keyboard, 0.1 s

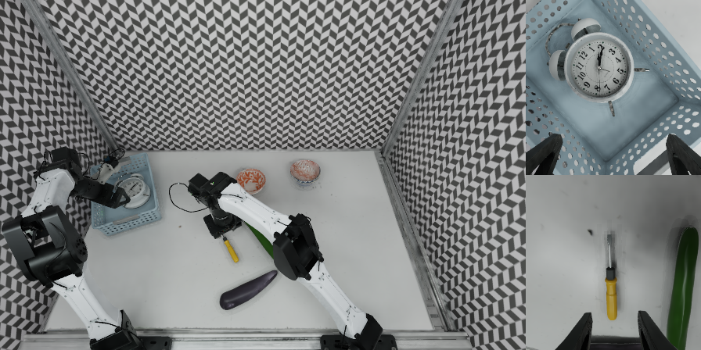R -124 813 426, -2 100 3, 87 0 50, 44. L -502 772 538, 14 91 39, 94 0 -35, 94. Camera 895, 0 78 63, 100 1 0

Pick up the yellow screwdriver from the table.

R> x1
